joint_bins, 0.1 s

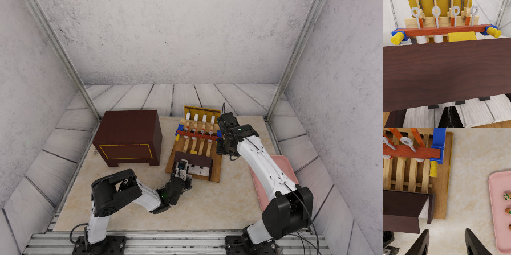R joints 19 85 83 -65 8 23, 330 -220 215, 40 -2 -92, -11 -99 -2, 45. L joints -61 117 43 56 -40 -12, 318 -43 79, 91 -33 -24, -34 -94 0, 0. Camera -129 -73 881, 67 1 -74, 0 -100 -1

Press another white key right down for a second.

128 128 128 128 128 128 125 128 129 128 127 129 127 0
